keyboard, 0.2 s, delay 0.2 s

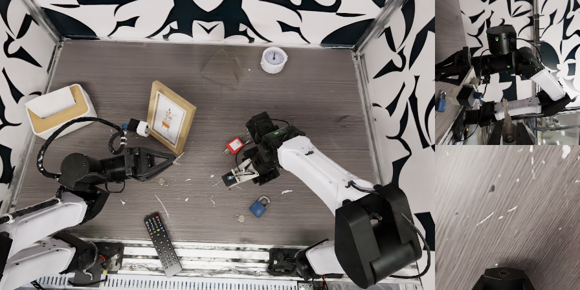R 115 741 175, -17 98 -6, -44 -2 90, 31. L -104 571 166, 98 -6 17, -5 -100 -8, 15. Camera 777, 1 94 34, 100 -1 0

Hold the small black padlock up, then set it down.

R> a10 r13 w3 i6 q1 j5 x31 L> d1 w2 x15
